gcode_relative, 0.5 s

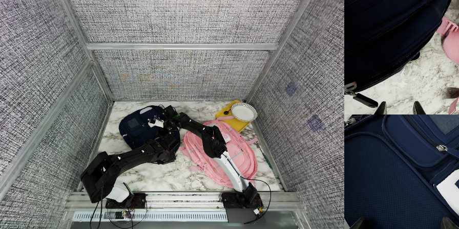R 413 168 52, 2 72 -69, 100 -1 1, 78. L 205 76 69, 20 -25 -95, 15 -95 29, 28. Camera -127 65 886, 64 0 -77, 0 -100 0

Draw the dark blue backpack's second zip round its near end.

T1 G91 G1 X0.0 Y0.0 Z0.0 A0.0 B0.0 C0.0 S76.4
T2 G91 G1 X23.7 Y56.2 Z19.1 A-1.3 B2.3 C4.2 S27.5
